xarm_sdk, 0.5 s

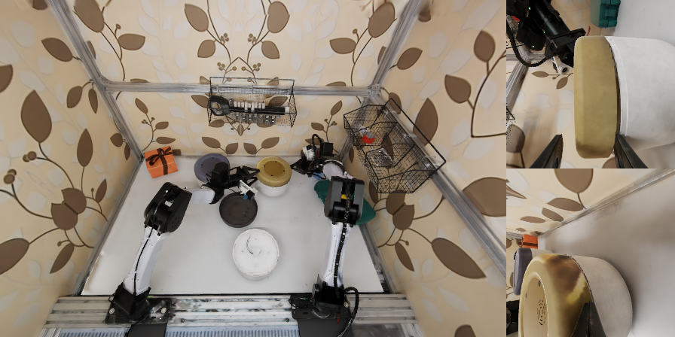R 569 -279 102, 49 68 -55, 4 -65 -76, 0. L 503 -98 119, 38 -91 -13, -5 12 -99, 49. Camera -117 -52 863, 66 -3 -75, -3 -100 2
right.set_servo_cartesian([569.2, -279.3, 102.4, -125.8, -20.2, -22.1])
right.set_gripper_position(0)
left.set_servo_cartesian([503.5, -98.2, 119.3, -97.7, -0.1, -157.2])
left.set_gripper_position(442)

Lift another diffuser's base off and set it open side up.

right.set_servo_cartesian([569.6, -280.2, 102.5, -126.0, -19.8, -22.0])
left.set_servo_cartesian([501.9, -100.9, 130.4, -95.4, 1.8, -157.9])
left.set_gripper_position(437)
